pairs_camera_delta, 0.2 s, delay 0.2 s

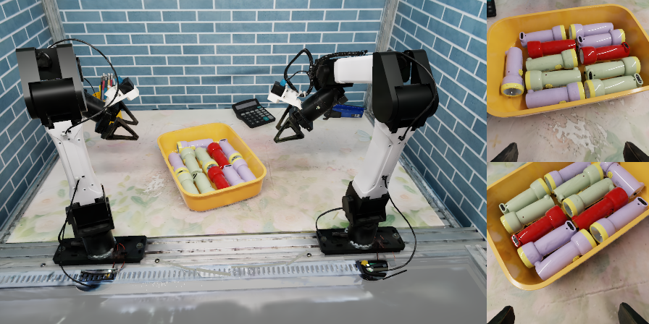R 99 -81 995, -74 53 41, 15 -47 87, 79. L -294 -89 974, 76 41 50, 23 56 -80, 80. Camera 664, 1 -82 -57

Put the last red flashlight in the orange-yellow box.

R: position x=-6 y=-20 z=-4 rotation rx=+5.6 ry=-3.3 rz=+1.9 grip=+1 | L: grip=+1
